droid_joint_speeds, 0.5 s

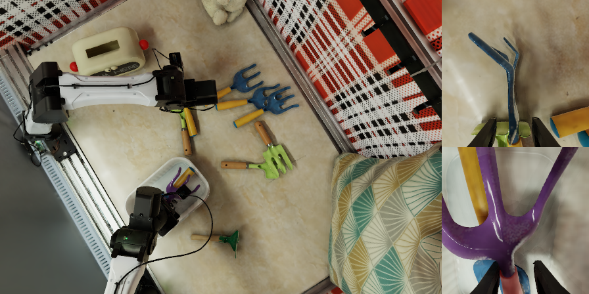R joints 51 87 50 -41 8 38, 203 -95 43, 23 7 -97, 19 -98 -3, 34. L joints -24 128 106 -68 -15 -90, 416 169 51, 11 24 -97, 91 -41 0, 35. Camera 401 -72 892, 3 5 -100, 85 -52 0

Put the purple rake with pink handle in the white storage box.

[0.00, 0.01, 0.01, 0.00, 0.00, 0.00, 0.60, 0.00, 0.01, -0.04, 0.05, 0.00, 0.00, 0.58]
